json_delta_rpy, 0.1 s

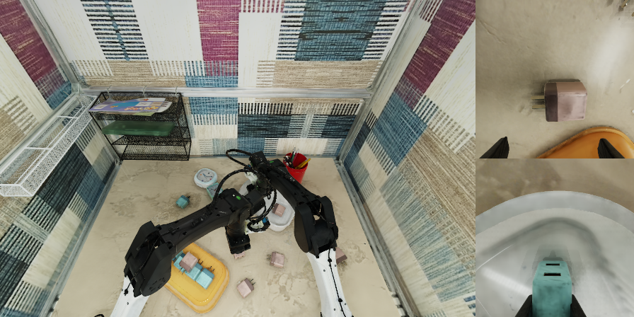R 486 -118 41, 20 11 -97, 48 -88 0, 27. L 277 -26 78, 0 -1 -100, -96 -27 1, 74. Camera -44 -18 840, 69 -2 -73, -2 -100 1

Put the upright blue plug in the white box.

{"right": {"rotation": {"roll": 0.1, "pitch": 0.1, "yaw": -0.1}, "grip": 0.00}, "left": {"position": {"x": -0.1, "y": -0.6, "z": -0.9}, "rotation": {"roll": 0.2, "pitch": 0.0, "yaw": 0.2}, "grip": 0.82}}
